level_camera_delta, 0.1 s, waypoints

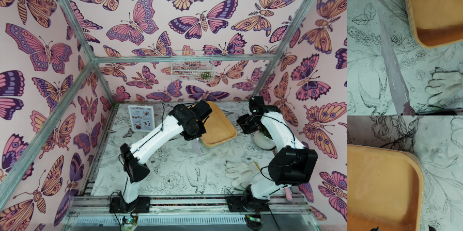R 384 703 478, -7 95 29, 38 29 -88, 40. L 106 618 380, 29 93 23, 92 -34 18, 8. Camera 880, -1 77 64, 100 1 0

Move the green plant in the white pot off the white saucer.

R545475485511537500499 L496493494498502497492
